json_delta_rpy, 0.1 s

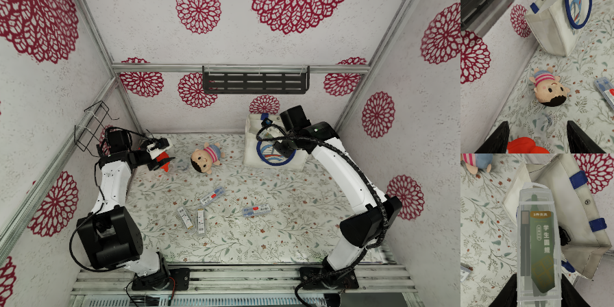R 407 -145 302, 62 8 -78, 63 -64 44, 40. L 399 296 267, 63 -64 -45, -77 -42 -47, 58. Camera -128 59 886, 64 -1 -77, -1 -100 0

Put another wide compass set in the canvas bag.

{"right": {"position": {"x": 2.8, "y": -0.4, "z": 0.4}, "rotation": {"roll": -0.2, "pitch": -0.2, "yaw": 0.6}, "grip": 0.00}}
